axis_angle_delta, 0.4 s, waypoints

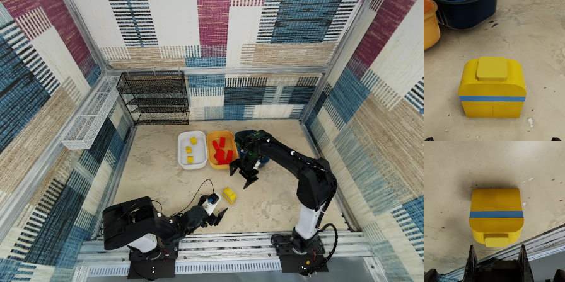R 248 -67 129, -28 33 -90, -78 -63 2, 80. L 168 27 62, 60 -71 -37, -77 -64 -1, 79. Camera -121 58 881, 63 -1 -78, -3 -100 -1

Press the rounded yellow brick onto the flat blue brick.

right position: 0.0 -0.1 0.2; rotation: 0.87 -0.45 -0.20 0.8; gripper: 7.9
left position: 0.1 -0.1 0.2; rotation: -0.97 -0.08 -0.23 0.3; gripper: 8.0
